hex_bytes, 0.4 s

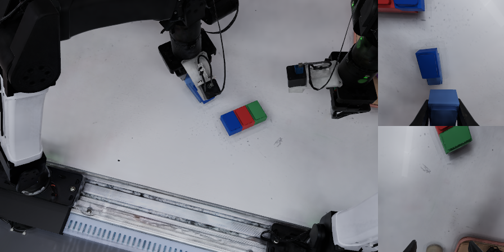R 288 590 323, 0 100 -2, 3 2 100, 63. L -7 624 414, 4 100 4, -90 5 -44, 31. Camera 720, -1 91 41, 100 1 0

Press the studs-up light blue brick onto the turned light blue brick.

80080080080080080049F7557308578217F1765D0A
